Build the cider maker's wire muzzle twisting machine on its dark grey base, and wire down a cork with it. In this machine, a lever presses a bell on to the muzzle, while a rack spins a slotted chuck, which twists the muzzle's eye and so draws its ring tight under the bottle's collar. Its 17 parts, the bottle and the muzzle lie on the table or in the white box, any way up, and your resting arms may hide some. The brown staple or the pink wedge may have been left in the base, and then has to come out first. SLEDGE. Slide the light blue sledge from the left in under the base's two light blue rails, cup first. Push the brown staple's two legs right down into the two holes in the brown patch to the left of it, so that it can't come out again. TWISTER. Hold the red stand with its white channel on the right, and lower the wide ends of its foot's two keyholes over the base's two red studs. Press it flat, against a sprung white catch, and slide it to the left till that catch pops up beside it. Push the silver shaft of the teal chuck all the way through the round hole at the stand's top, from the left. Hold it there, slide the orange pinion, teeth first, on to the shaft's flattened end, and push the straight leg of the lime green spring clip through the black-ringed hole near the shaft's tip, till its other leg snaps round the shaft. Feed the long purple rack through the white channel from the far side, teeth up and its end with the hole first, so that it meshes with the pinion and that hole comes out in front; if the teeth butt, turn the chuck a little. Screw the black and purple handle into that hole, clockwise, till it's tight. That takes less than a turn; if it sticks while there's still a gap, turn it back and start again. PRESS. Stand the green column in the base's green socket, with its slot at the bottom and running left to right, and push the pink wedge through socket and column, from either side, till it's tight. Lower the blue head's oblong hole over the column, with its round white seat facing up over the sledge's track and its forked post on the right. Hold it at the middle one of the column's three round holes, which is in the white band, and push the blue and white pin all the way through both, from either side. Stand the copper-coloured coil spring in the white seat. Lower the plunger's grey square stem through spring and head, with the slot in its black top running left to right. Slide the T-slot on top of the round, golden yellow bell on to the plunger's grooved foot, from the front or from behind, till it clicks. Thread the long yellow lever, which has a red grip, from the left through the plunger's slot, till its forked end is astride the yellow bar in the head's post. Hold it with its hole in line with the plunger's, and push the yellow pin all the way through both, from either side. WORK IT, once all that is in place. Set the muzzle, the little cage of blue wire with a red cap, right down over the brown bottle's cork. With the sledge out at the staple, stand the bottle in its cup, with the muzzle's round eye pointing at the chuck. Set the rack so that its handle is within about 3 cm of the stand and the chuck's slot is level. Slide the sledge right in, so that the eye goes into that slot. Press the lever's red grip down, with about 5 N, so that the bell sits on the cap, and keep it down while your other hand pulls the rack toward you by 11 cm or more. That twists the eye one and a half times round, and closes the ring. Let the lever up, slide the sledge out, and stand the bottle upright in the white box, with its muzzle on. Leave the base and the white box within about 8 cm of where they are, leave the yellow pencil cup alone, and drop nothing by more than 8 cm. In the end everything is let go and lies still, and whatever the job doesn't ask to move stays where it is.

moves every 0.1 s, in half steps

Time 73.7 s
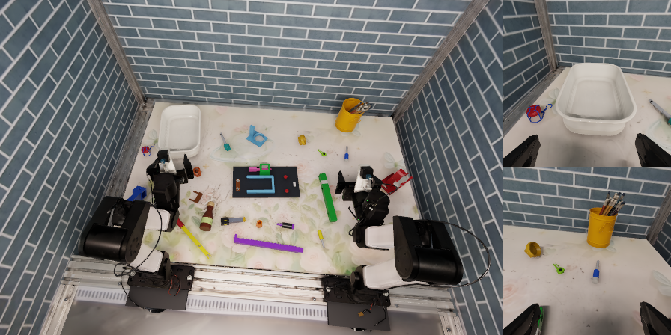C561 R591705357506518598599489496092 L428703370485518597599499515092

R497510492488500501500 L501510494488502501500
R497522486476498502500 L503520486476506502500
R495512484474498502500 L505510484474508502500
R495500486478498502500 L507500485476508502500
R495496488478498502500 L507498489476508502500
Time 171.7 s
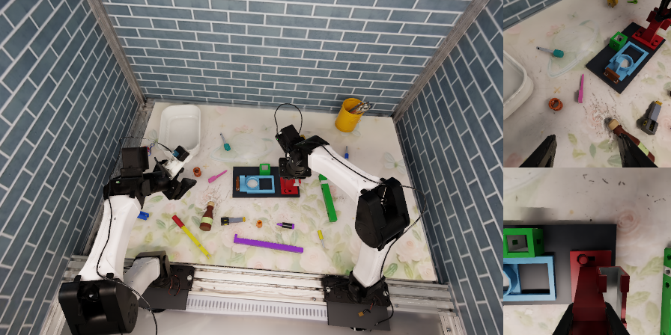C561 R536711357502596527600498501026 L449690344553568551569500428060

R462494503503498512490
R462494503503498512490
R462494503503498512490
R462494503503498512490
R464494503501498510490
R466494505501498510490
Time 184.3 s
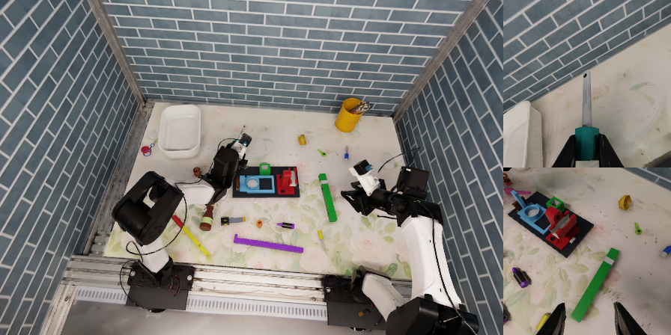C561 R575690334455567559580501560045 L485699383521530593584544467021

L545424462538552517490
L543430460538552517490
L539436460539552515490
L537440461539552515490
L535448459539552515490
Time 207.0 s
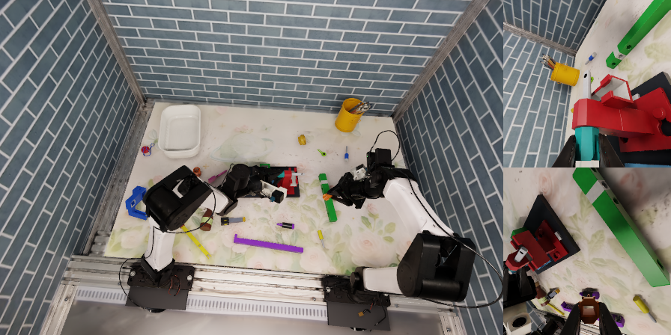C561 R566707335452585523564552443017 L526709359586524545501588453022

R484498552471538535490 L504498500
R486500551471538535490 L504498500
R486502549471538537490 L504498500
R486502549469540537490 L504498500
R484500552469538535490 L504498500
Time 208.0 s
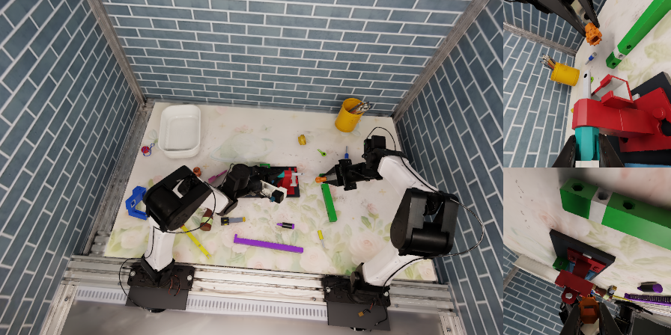C561 R562709350435574519514537408017 L526709359586524545501588453022

R483502536482522524490 L504498500
R479502532484518519490 L504498500
R474502520487512515490 L504498500
R469502515491508513490 L504498500
R467502513495504510490 L504498500
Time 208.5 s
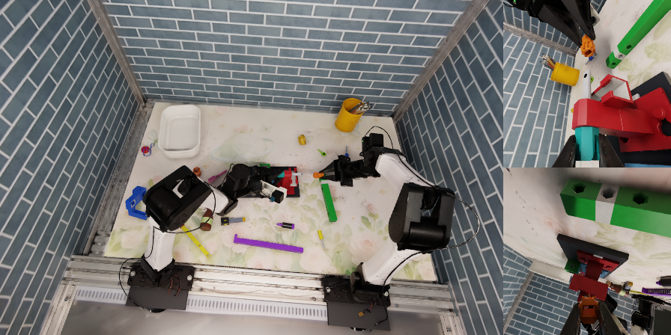C561 R560709354433571521502531405017 L526709359586524545501588453022

R473502508497502508490 L504498500
R474504504497500508490 L504498500
R474506500497500506490 L504498500
R470506497497498506490 L504498500
R469506495495498506490 L504498500
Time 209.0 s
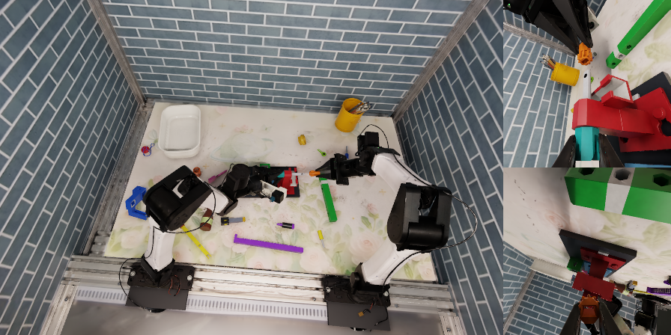C561 R557709356432570521502531405017 L526709359586524545501588453022

R477506494495500506490 L504498500
R486506495497500506490 L504498500
R488506495496500504490 L504498500
R488506495496498504490 L504498500
R488506495496498504490 L504498500
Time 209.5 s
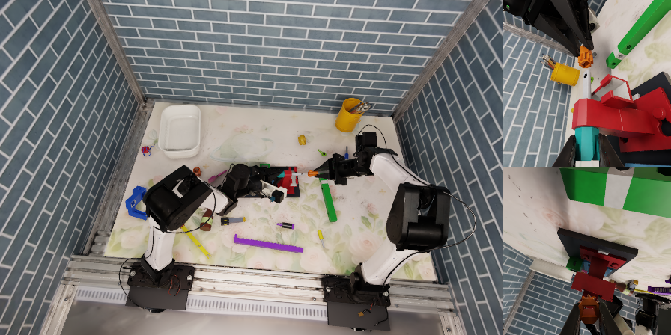C561 R555709356432570521501530405017 L526709359586524545501588453022

R490506495 L504498500
R492506495 L504498500
R496506496 L504498500
R498504498 L504498500
L504498500
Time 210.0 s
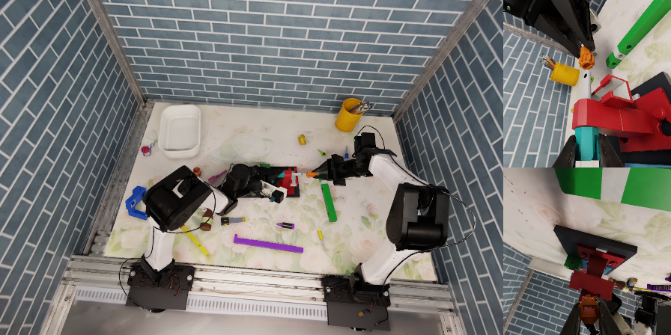C561 R554709355430569520502529404017 L526709359586524545501588453022

L504498500
L504498500
L506498499
L504498500
L504498500
L504498500
R498498504500500502490 L504498500
R495496506502498502490 L504498500
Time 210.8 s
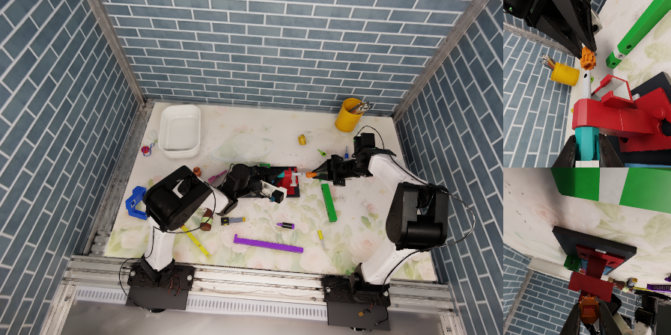C561 R554710355430569519502529404018 L526709359586524545501588453022

R492498505 L504498500
R492496505 L504498500
R494494505 L504498500
R498494504 L504498500
R498494504 L504498500
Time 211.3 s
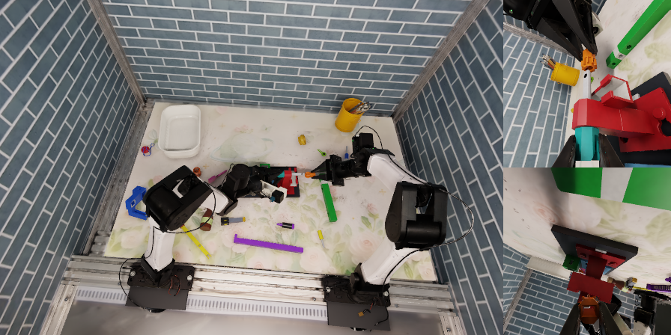C561 R553710355430568519502529404018 L526709359586524545501588453022

R498494504 L504498500
R498494504 L504498500
R500496502 L504498500
R500496502 L504498500
R500496502 L504498500
R500496502 L504498500
R500496502 L504498500
L504498500
L504498500
L504498500
L504498500
L504498500
L504498500
R498494502 L504498500
R496494500 L504498500
R494494501 L504498500
R494496503 L504498500
R492496503 L504498500
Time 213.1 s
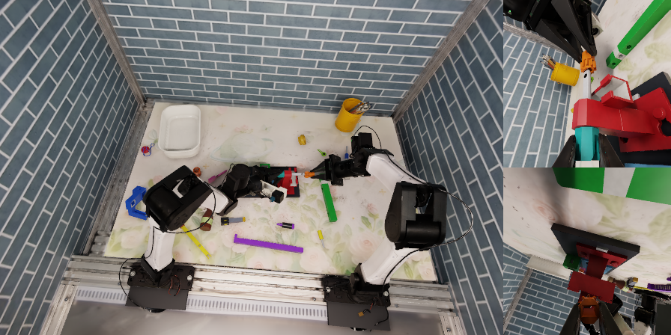C561 R552710355429568519502529404018 L526709359586524545501588453022

R490496503 L504498500
R492496501 L504498500
R496498500 L504498500
L504498500
L504498500
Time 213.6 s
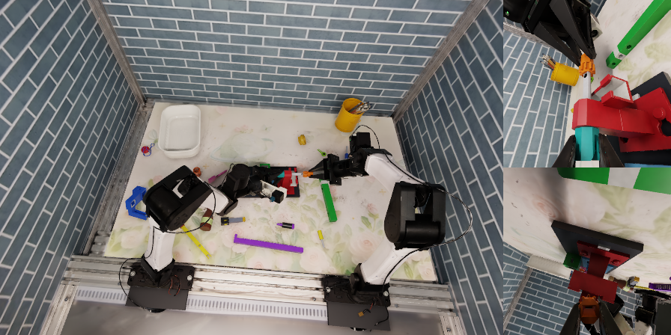C561 R551710355429568519502529404018 L526709359586524545501588453022

L504498500
L504498500
L504498500
L504498500
L504498500
L504498500
L504498500
L504498500
L504498500
L504498500
L504498500
R498500500 L504498500
R494500501 L504498500
R490500499 L504498500
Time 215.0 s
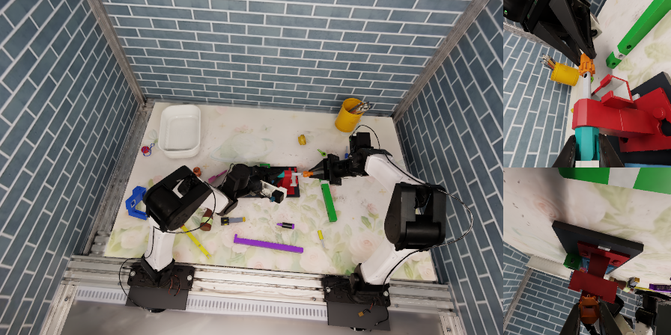C561 R551710355430568520502530405018 L526709359586524545501588453022

R488498499 L504498500
R486498499 L504498500
R486500499 L504498500
R484500499 L504498500
R484500499 L504498500
